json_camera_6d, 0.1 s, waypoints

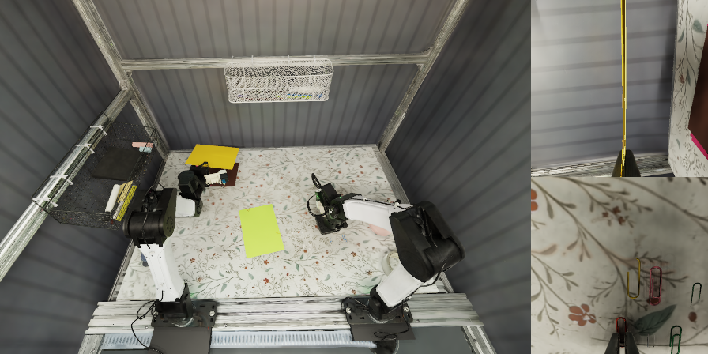R 245 207 854, 3 50 87, 97 -22 9, 6. L -263 -56 930, 7 -71 70, -3 70 71, 0. Camera 821, -3 -62 -79
{"right": {"position": [0.245, 0.207, 0.854], "rotation": [-0.240, -0.839, 0.488, 0.970, -0.224, 0.092], "gripper": 0.006}, "left": {"position": [-0.263, -0.056, 0.930], "rotation": [0.997, 0.071, -0.030, -0.028, 0.699, 0.714], "gripper": 0.000}}

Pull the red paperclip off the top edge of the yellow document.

{"right": {"position": [0.233, 0.205, 0.853], "rotation": [-0.252, -0.845, 0.472, 0.968, -0.214, 0.134], "gripper": 0.002}, "left": {"position": [-0.266, -0.024, 0.972], "rotation": [0.998, 0.026, -0.052, 0.010, 0.799, 0.601], "gripper": 0.000}}
